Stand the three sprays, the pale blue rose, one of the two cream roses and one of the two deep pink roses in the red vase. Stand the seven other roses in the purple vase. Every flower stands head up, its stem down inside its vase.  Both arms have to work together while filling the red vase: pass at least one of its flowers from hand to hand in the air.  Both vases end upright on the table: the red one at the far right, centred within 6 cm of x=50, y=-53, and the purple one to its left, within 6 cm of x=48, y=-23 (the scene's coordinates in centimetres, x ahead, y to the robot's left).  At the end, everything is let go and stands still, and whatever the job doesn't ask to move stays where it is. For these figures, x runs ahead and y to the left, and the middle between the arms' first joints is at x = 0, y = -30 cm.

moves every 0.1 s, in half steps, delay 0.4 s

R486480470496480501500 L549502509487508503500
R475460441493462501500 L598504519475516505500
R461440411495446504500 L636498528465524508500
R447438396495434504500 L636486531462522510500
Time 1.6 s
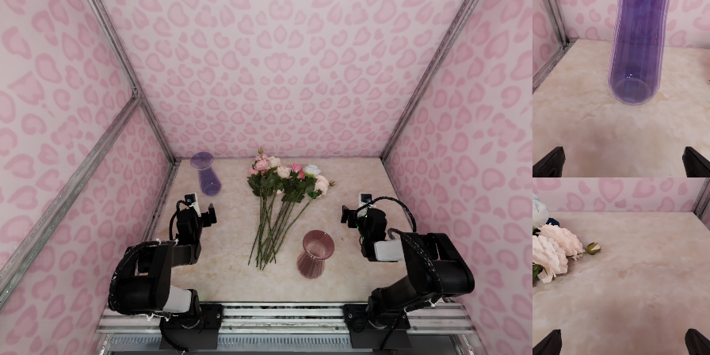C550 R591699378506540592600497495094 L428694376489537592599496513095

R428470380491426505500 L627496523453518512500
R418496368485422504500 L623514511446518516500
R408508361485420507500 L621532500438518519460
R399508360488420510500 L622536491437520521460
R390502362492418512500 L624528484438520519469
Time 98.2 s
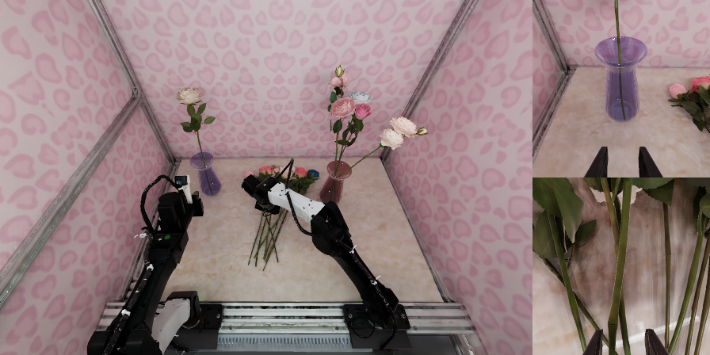C550 R502709383514592536595497470032 L432661369496538593600500504026

R500524503
R501520502
R500514503
R501510502
R503512500
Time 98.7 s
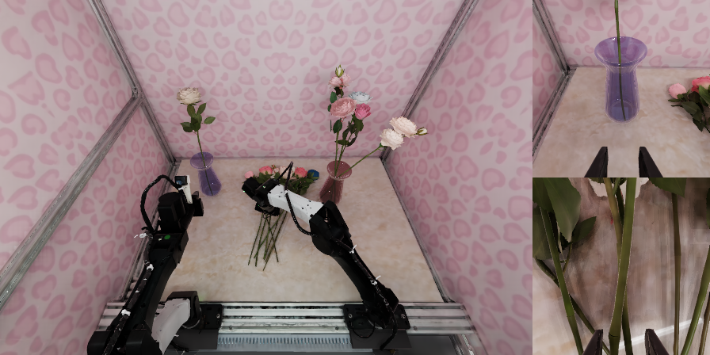C550 R502714383514592536595497470032 L432661369496538593600500504026

R503512500
R502510499
R502510499
R502510499
R502510499
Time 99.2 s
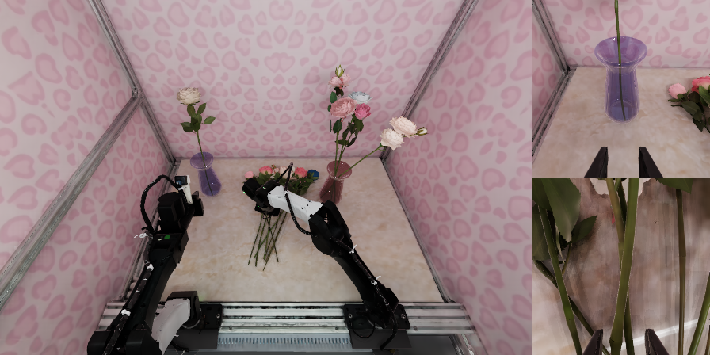C550 R502714383514592536595498470032 L432661369496538593600500504026

R502510499
R502510499
R502508499
R500508497
R500508497
R502508499
R502508499
R502508499
R502508499
R502508499
R502508499
R500506497
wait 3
R502500499500500500468
R502500499500500500468
R500500500500500500488
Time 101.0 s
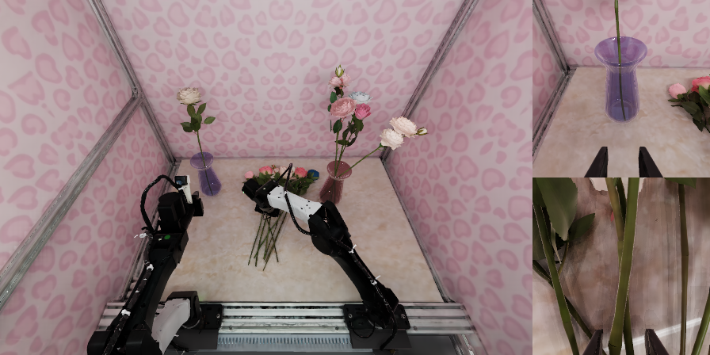C550 R502715383514592536595497470032 L432661369496538593600500504026

hold
hold
hold
hold
hold
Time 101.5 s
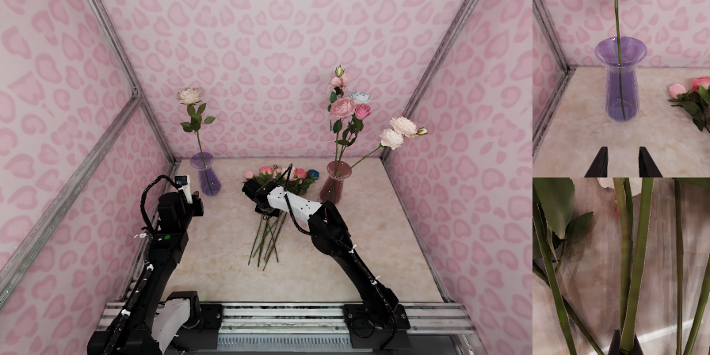C550 R502715383514592536595497470003 L432661369496538593600500504026

R500468503506500501498
R501438504509500498498
R501404507516500497498
R500372513523500497498
R500334513539496494498
R499300511552492491498
R499270511562488491498
R499256514569486490498
R513256516571486492498
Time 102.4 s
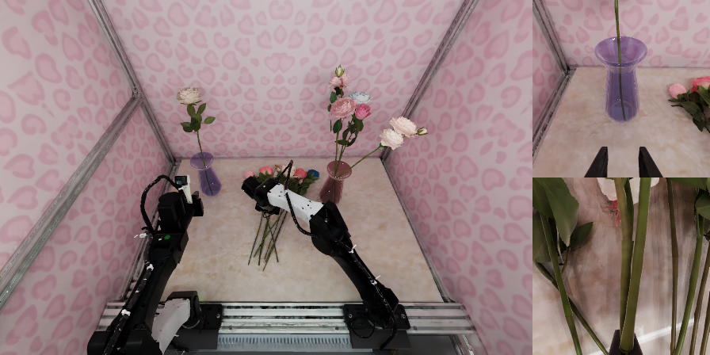C550 R503708383518590539595495470003 L432661369496538593600500504026

R524264517572486490498
R550276514569486493498
R566284511567486497498
R578288511564486502498
R584284514566486508498
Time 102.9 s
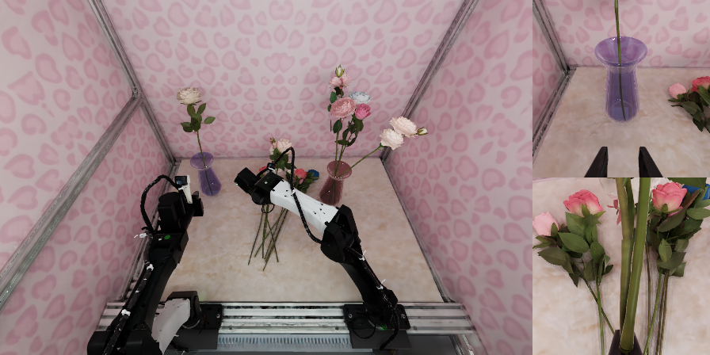C550 R503675384517572567598497478003 L432661369496538593600500504026

R589286518566486511498
R596290517566486511498
R594290511567484510498
R588292503569482511498
R582292493570478513498
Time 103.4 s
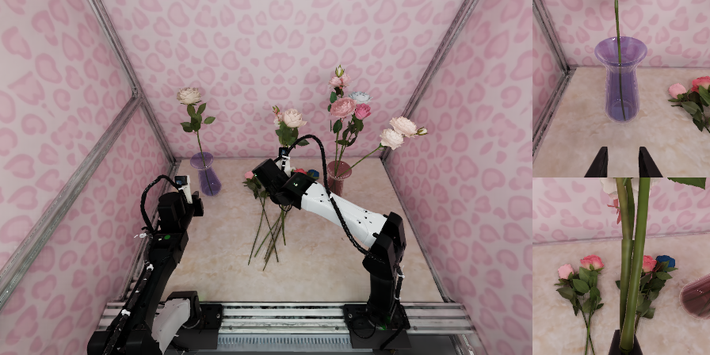C550 R515650383510552585599498490003 L432661369496538593600500504026

R578290485571478512498
R578288478574478512498
R577286471577480512498
R582294477578482511498
R587300483580484510498
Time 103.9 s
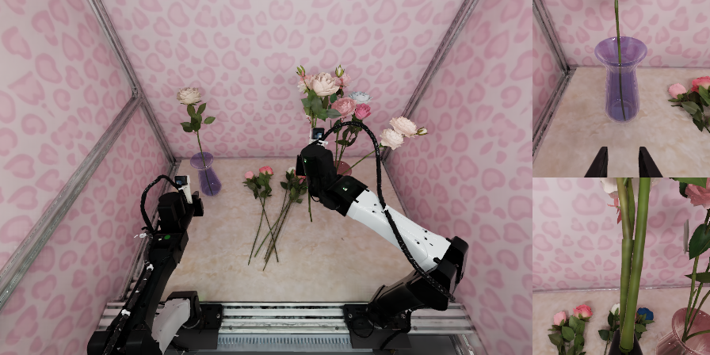C550 R535622385502524597600502498003 L432661369496538593600500504026

R589350520565486507498
R586396549549486504498
R571438566535484502498
R558460574530482502498
R534462552528480503498
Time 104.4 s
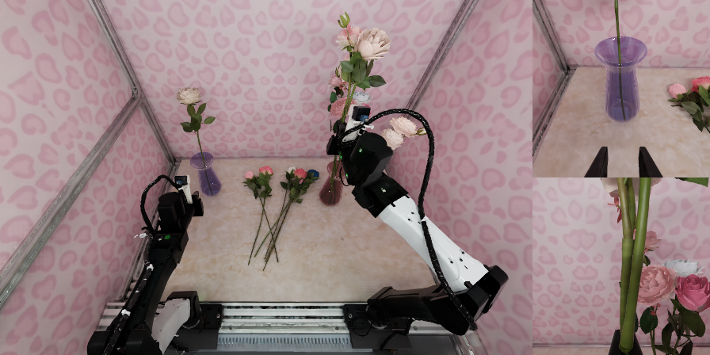C550 R555596387497491600600505503003 L432661369496538593600500504026

R523450528532482505498
R505422493538484505498
R495410478538488505498
R490414472534490503498
R491424474529492504498
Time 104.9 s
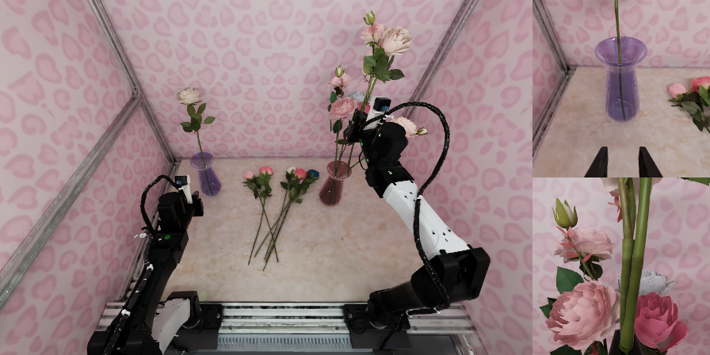C550 R574604407497489599600505504003 L432661369496538593600500504026

R494430474527494504498
R495432475525494503498
R498438476523496502498
R499444477520498502498
R499454480517500502498
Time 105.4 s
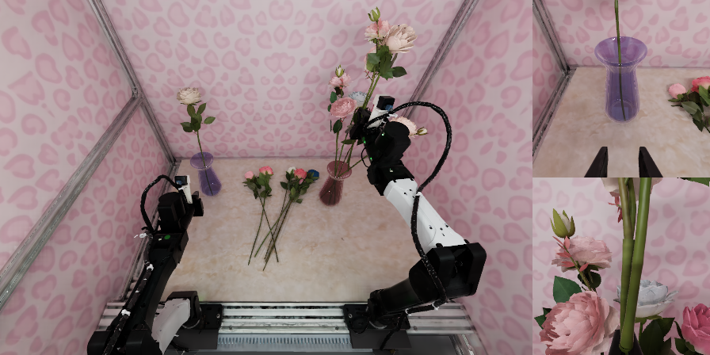C550 R574600408493483598599506509003 L432661369496538593600500504026

R502462483511500501498
R504470486508500501498
R504480489
R502486493
R500496497
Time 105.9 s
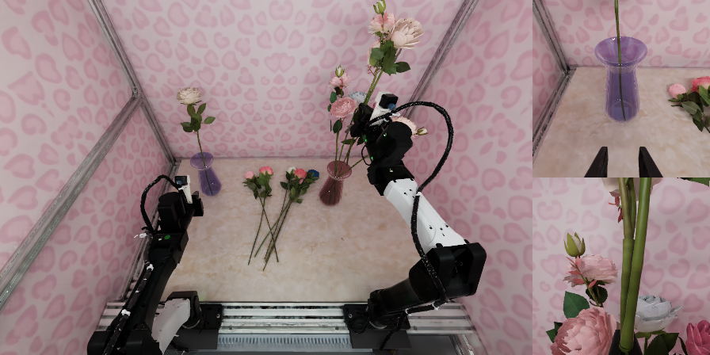C550 R573595406491475596599507511003 L432661369496538593600500504026

hold
R500506503
R500506503
R500506503
R500506503
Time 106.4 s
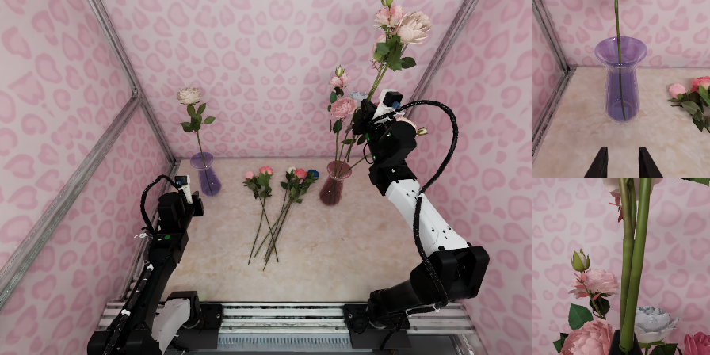C550 R573592404491472595599506511003 L432661369496538593600500504026

R500506503
R500506503
R500506503
R500506503
R500506503
R500504503
R500504503
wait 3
R498536504
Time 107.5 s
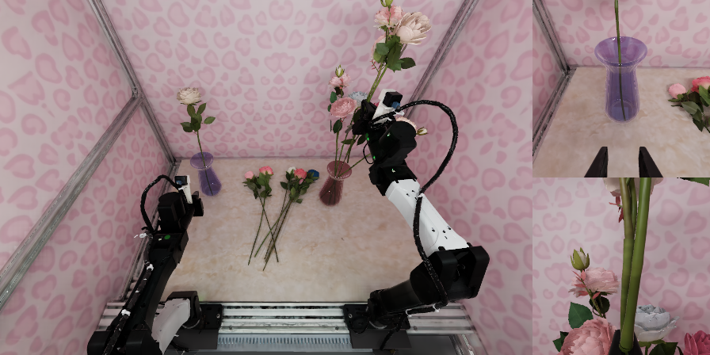C550 R573592405491473596599506511003 L432661369496538593600500504026

R497570505501500502498
R501614507501500504498
R505640506498502507498
R508638501501502507498
R509626498505502509498
R511622501506502511498
R512628506504502512498
R512634506502504512498
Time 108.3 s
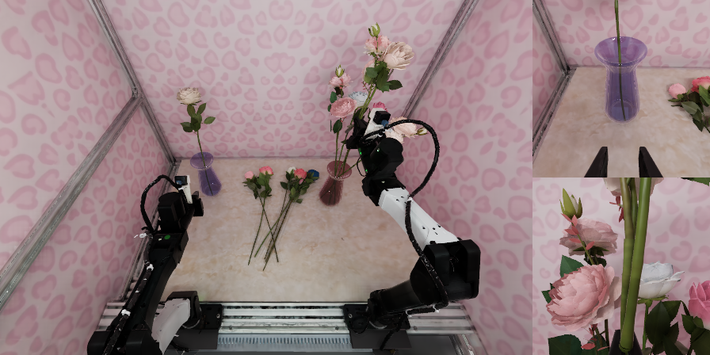C550 R573614406490478597599508512003 L432661369496538593600500504026

R511630504503504513498
R510602497505504509498
R511576494506504508498
R510538490509504505498
R510518490508504504498
